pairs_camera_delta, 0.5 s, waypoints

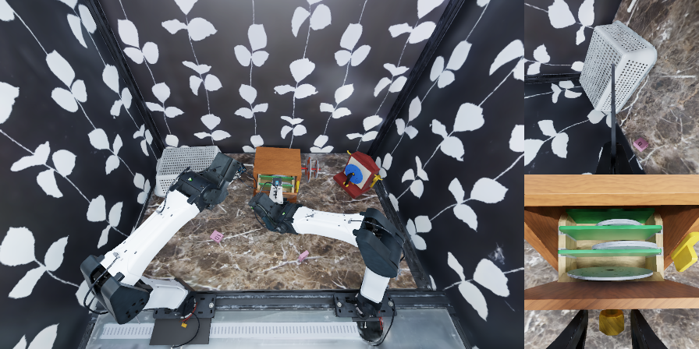R 52 98 843, 6 -29 95, 100 8 -4, 41. L -176 21 708, -31 -14 94, 45 85 27, 3. Camera 856, 1 -64 -77

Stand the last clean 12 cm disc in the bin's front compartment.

R: position x=+0 y=+4 z=+9 rotation rx=-1.3 ry=-0.4 rz=-1.2 grip=+1 | L: rotation rx=+0.0 ry=+0.1 rz=+0.0 grip=-3
